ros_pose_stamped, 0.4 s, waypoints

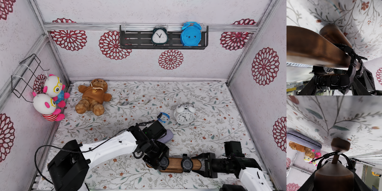R 145 -188 78, 24 75 -62, -95 6 -31, 51. L 148 -38 112, -18 -53 -83, 78 -59 21, 53. Camera -113 64 882, 64 -2 -76, -1 -100 1
right_pose: {position: {x: 0.1451, y: -0.1883, z: 0.0779}, orientation: {x: -0.662, y: 0.608, z: 0.183, w: 0.399}}
right_gripper: {position: 0.0509}
left_pose: {position: {x: 0.1481, y: -0.0385, z: 0.1121}, orientation: {x: 0.868, y: 0.401, z: -0.200, w: 0.213}}
left_gripper: {position: 0.0532}

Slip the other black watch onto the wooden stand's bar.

right_pose: {position: {x: 0.1451, y: -0.1883, z: 0.0780}, orientation: {x: -0.661, y: 0.608, z: 0.182, w: 0.399}}
right_gripper: {position: 0.0457}
left_pose: {position: {x: 0.1505, y: -0.0517, z: 0.1047}, orientation: {x: 0.875, y: 0.395, z: -0.188, w: 0.209}}
left_gripper: {position: 0.0489}
